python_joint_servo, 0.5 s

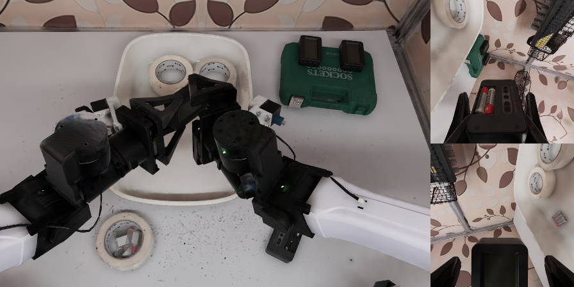R joints 52 86 51 17 26 104, 337 3 235, 87 41 -27, -29 -1 -96, 92. L joints -39 71 38 21 3 -101, 311 37 244, 71 -67 -22, 30 1 95, 55. Camera 0 2 729, 47 -5 -88, -4 -100 4
right.servo_j([0.908, 1.495, 0.896, 0.288, 0.451, 1.818])
right.gripper.move(0.092)
left.servo_j([-0.687, 1.247, 0.669, 0.361, 0.061, -1.763])
left.gripper.move(0.055)

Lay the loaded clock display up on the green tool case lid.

right.servo_j([0.908, 1.495, 0.899, 0.288, 0.452, 1.818])
right.gripper.move(0.030)
left.servo_j([-0.687, 1.247, 0.669, 0.359, 0.058, -1.757])
left.gripper.move(0.030)
